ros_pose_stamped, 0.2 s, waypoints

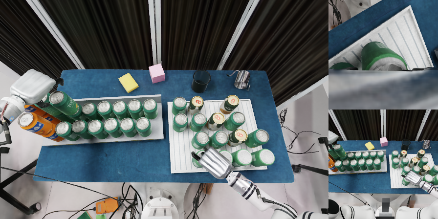R 287 -180 103, 13 23 -96, 46 84 27, 85, tips -28 77 137, -35 147 143, -42 84 99, -60 84 95, -65 80 62. L 480 385 297, 13 -7 -99, 87 -47 14, 75, tips 19 80 135, 31 144 144, 34 83 89, 46 79 72, 62 74 65. Camera 198 -12 861, 38 0 -93, 1 -100 0
right_pose: {position: {x: 0.2870, y: -0.1804, z: 0.1032}, orientation: {x: 0.246, y: 0.960, z: 0.131, w: 0.033}}
right_gripper: {position: 0.0852}
right_thumb: {thumb_x: -0.0280, thumb_y: 0.0774, thumb_z: 0.1371}
right_index: {index_x: -0.0350, index_y: 0.1475, index_z: 0.1428}
right_middle: {middle_x: -0.0416, middle_y: 0.0837, middle_z: 0.0994}
right_ring: {ring_x: -0.0599, ring_y: 0.0839, ring_z: 0.0950}
right_little: {little_x: -0.0650, little_y: 0.0798, little_z: 0.0624}
left_pose: {position: {x: 0.4795, y: 0.3855, z: 0.2968}, orientation: {x: 0.856, y: 0.512, z: 0.036, w: 0.063}}
left_gripper: {position: 0.0753}
left_thumb: {thumb_x: 0.0186, thumb_y: 0.0805, thumb_z: 0.1355}
left_index: {index_x: 0.0312, index_y: 0.1437, index_z: 0.1436}
left_middle: {middle_x: 0.0341, middle_y: 0.0829, middle_z: 0.0889}
left_ring: {ring_x: 0.0459, ring_y: 0.0785, ring_z: 0.0721}
left_little: {little_x: 0.0622, little_y: 0.0735, little_z: 0.0655}

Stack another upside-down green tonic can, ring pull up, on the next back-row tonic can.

right_pose: {position: {x: 0.2854, y: -0.1791, z: 0.0995}, orientation: {x: 0.245, y: 0.960, z: 0.132, w: 0.031}}
right_gripper: {position: 0.0923}
right_thumb: {thumb_x: -0.0280, thumb_y: 0.0775, thumb_z: 0.1370}
right_index: {index_x: -0.0351, index_y: 0.1471, index_z: 0.1429}
right_ring: {ring_x: -0.0599, ring_y: 0.0839, ring_z: 0.0949}
left_pose: {position: {x: 0.4794, y: 0.3852, z: 0.3034}, orientation: {x: 0.857, y: 0.510, z: 0.037, w: 0.061}}
left_gripper: {position: 0.0830}
left_thumb: {thumb_x: 0.0185, thumb_y: 0.0810, thumb_z: 0.1350}
left_index: {index_x: 0.0312, index_y: 0.1436, index_z: 0.1436}
